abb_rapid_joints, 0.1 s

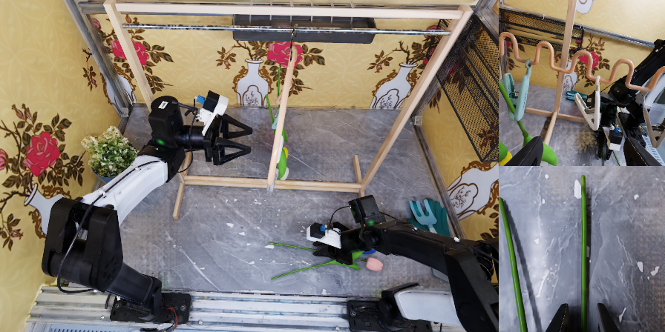R joints 18 77 21 -16 -40 -60, 169 -142 18, 4 67 -74, 100 -9 -3, 24. L joints -13 88 60 27 79 -11, 317 66 322, -2 -100 -1, -98 2 22, 67. Camera -110 37 836, 57 3 -82, 4 -100 -1
T_ROB_R: MoveAbsJ [17.5,77.4,21.1,-15.9,-39.8,-60.3], vmax, fine, tool0;
T_ROB_R: g_MoveTo 23.9;
T_ROB_L: MoveAbsJ [-12.6,88.1,59.6,26.5,78.5,-11.0], vmax, fine, tool0;
T_ROB_L: g_MoveTo 67.1;

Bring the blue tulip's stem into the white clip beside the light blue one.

T_ROB_R: MoveAbsJ [18.6,78.7,19.3,-11.6,-38.6,-59.1], vmax, fine, tool0;
T_ROB_L: g_MoveTo 68.1;
